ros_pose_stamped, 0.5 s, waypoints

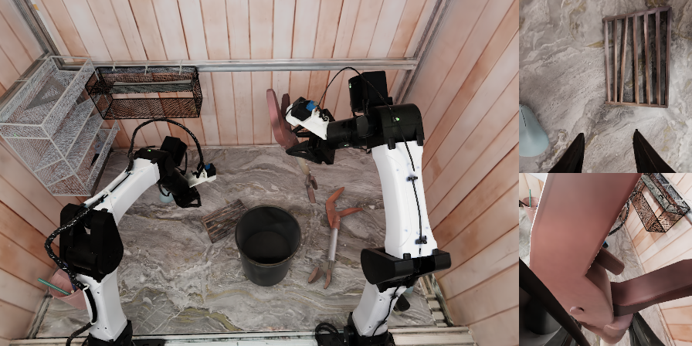R 345 -140 425, 34 78 -52, 94 -25 25, 45. L 409 148 120, 14 -29 -95, -88 -48 1, 46. Camera -120 -57 884, 64 -1 -77, -2 -100 -1
right_pose: {position: {x: 0.3447, y: -0.1400, z: 0.4249}, orientation: {x: -0.652, y: -0.578, z: -0.446, w: 0.206}}
right_gripper: {position: 0.0448}
left_pose: {position: {x: 0.4090, y: 0.1479, z: 0.1198}, orientation: {x: 0.848, y: -0.504, z: 0.138, w: 0.089}}
left_gripper: {position: 0.0456}

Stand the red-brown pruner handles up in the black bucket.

right_pose: {position: {x: 0.2735, y: -0.1062, z: 0.4729}, orientation: {x: -0.614, y: -0.506, z: -0.465, w: 0.388}}
right_gripper: {position: 0.0000}
left_pose: {position: {x: 0.4082, y: 0.1484, z: 0.1198}, orientation: {x: 0.849, y: -0.502, z: 0.138, w: 0.086}}
left_gripper: {position: 0.0462}
